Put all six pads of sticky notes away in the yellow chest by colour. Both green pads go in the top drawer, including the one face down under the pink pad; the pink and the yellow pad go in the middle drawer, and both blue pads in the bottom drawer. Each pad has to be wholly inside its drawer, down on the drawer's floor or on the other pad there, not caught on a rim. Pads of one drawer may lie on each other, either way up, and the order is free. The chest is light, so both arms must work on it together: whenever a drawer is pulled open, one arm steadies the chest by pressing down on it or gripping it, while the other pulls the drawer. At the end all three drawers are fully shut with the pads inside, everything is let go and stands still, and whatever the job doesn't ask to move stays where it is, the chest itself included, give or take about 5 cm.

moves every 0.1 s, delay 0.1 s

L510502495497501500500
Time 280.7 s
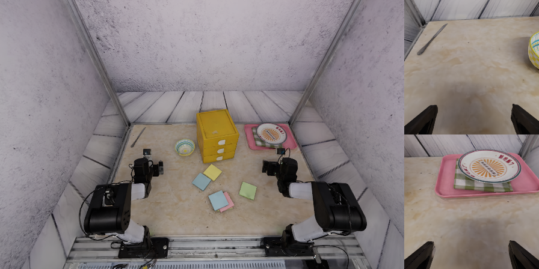C549 R597704381505550586600499494087 L432704381495550586600504504087

L519504491494502500500
L536504485491505500500
L545501481490506499500
L554499478487507499500
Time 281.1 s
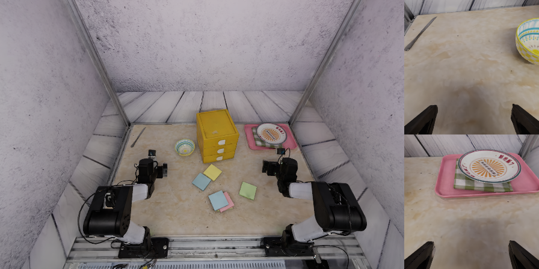C549 R597704381505550586600499494087 L440706378499556583600505497087

L557499476485508500500
L559497477484508501500
L559497476483509502500
L557499475481509503500
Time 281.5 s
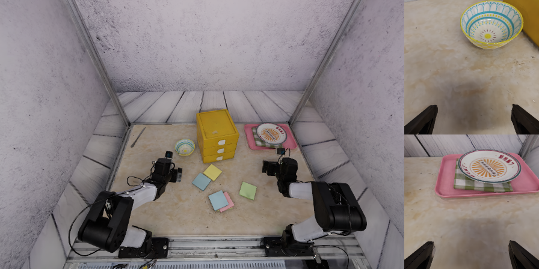C549 R597704381505550586600499494087 L462706371511567574598504481087

L555500474479510504500
L551503474477511506500
L548507473476512508500
L541508474475514510500
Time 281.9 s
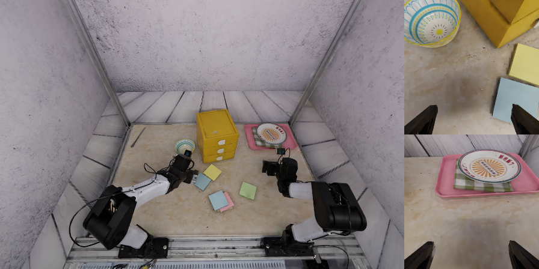C549 R597704381505550586600499494087 L483704365520579559594503465087

L537507474475515511500
L526505478476514511500
L519504480478515511500
L509504483481513510500
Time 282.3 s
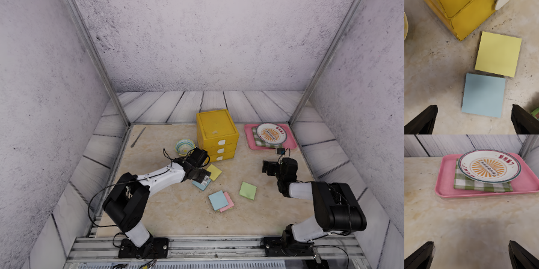C549 R597704381505550586600499494087 L497704362520590538587501451087

L504504485483512509500
L501503488487510508500
L500501491490508506500
L499500493493505504500
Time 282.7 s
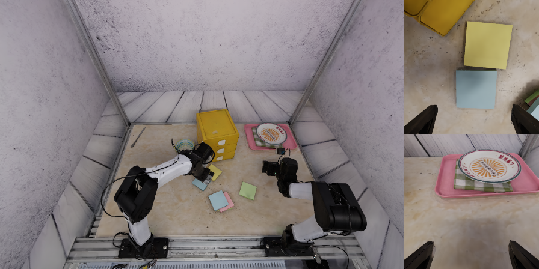C549 R597704381505550586600499494087 L499704360516596524582501443087

L499500494495503503500
L499500495497502502500
L500500497497501501500
hold
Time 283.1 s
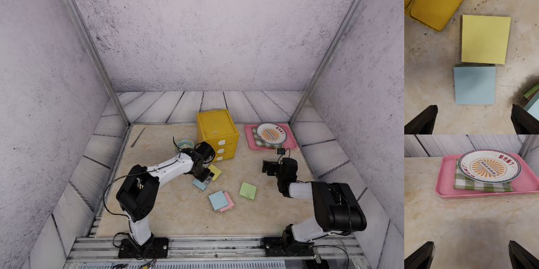C549 R597704381505550586600499494087 L499704359514597520580501440087

hold
hold
hold
hold
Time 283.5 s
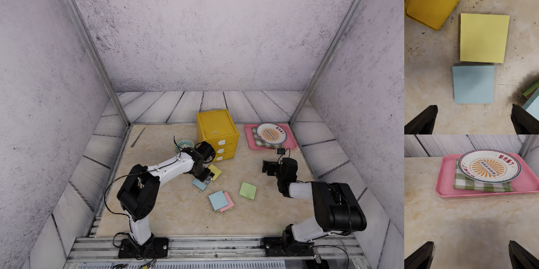C549 R597704381505550586600499494087 L499704358514597519580500440087

hold
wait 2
L502508502501500500500
L504515503502500499500
L503523504
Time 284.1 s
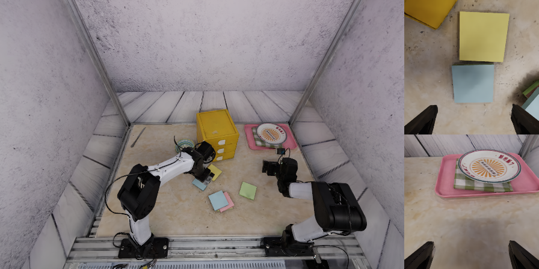C549 R597704381505550586600499494087 L499705358514597518580500440087

L502528502
L501529501
L501528501
L501523501
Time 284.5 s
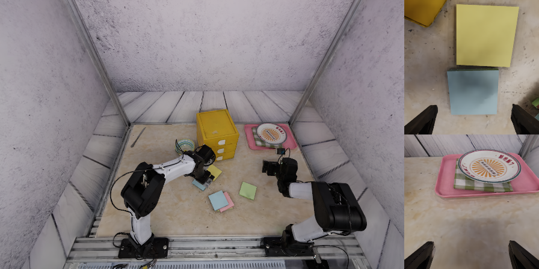C549 R597704381505550586600499494087 L500712359514597518580500440087

L501520501501500499500
L500518501
L500518499
L498515498
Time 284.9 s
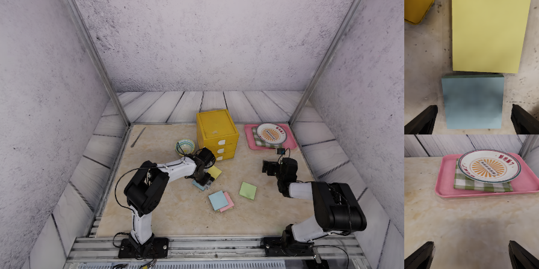C549 R597704381505550586600499494087 L500717359514597518580500440087

L498511498
L499506499
L499505498
L498505498
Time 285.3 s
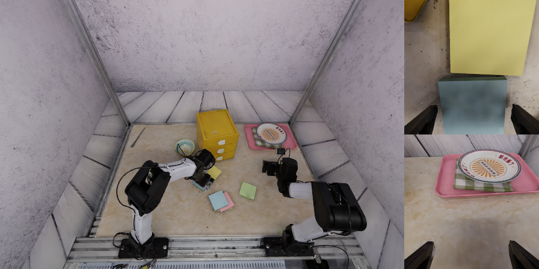C549 R597704381505550586600499494087 L500719359514597519580500440087

L498505498
L499502499
hold
hold
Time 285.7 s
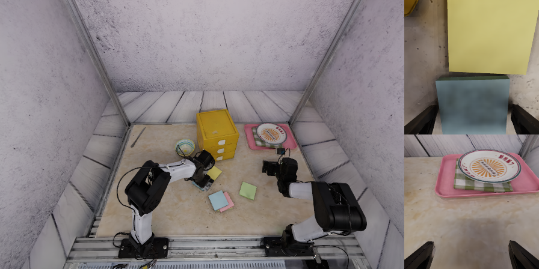C549 R597704381505550586600499494087 L500721358514597519580500439087

hold
hold
R498503496497501500500 L500500500500500501463
R496505492494503500500 L500499500500500501463
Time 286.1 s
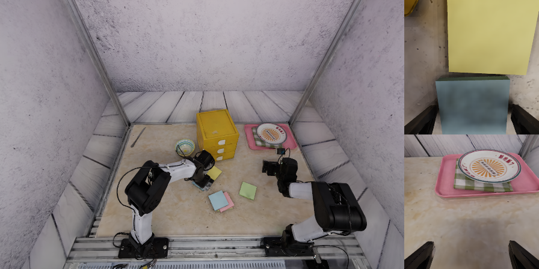C549 R597704381505550586600499494087 L500721358515597519580500439080

R492506487490504501500 L499500499499500501478
R490502484488506501500 L499500499499500501478
R488498483487507501500 L499492499499500501478
R488496482485508501500 L499485499
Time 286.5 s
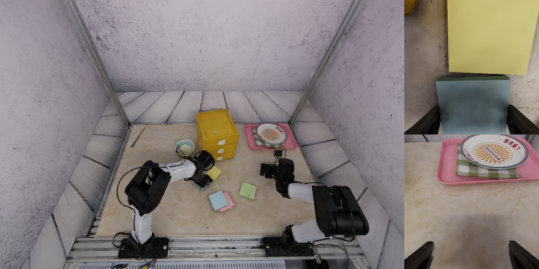C549 R593707376506559580600499493087 L500721358514597519580500439074

R488498480484509502500 L495478497500498500490
R488500477482510502500 L492472497502497499490
R487501475481511502500 L482468497505493497490
R487501473480511502500 L473466496507489496490
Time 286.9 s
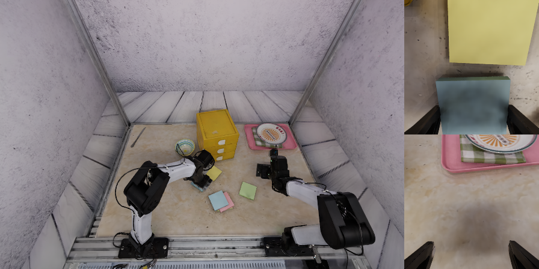C549 R587707372508571570599500488087 L498718357513598517580500440074

R487499472480511502500 L465474500506483497490
R486499470479512502500 L463482509504479498490
R484498468478512503500 L466493524502474499490
R483500465476512504500 L466500534500471500490
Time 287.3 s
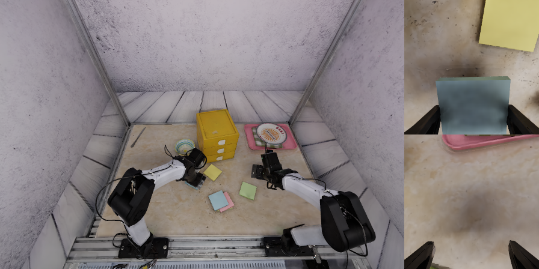C549 R580706365510583555598501482087 L489712357513597523587499452074

R482503461473513504500 L472505540499471501490
R479503458471513505500 L479508544499473502490
R475501458470512506500 L487509536499479501490
R474499457470512508500 L491508527500484501490
